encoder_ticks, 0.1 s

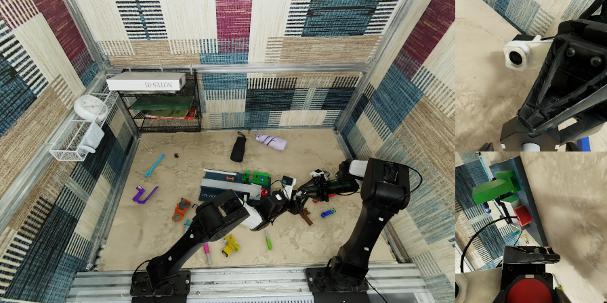R joints -20 122 71 -73 -65 -16, 315 -254 71, 7 93 -36, -38 -31 -87, 36. L joints -62 138 75 53 -1 -30, 301 -238 56, 49 -85 -19, -70 -51 49, 53. Camera -109 69 863, 63 0 -78, -2 -100 -1
1825,3431,2860,1217,1311,1864,36,1343,3623,2906,2646,2035,1712,53

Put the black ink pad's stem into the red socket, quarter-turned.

1826,3433,2860,1224,1320,1865,30,1342,3625,2905,2672,2023,1712,53
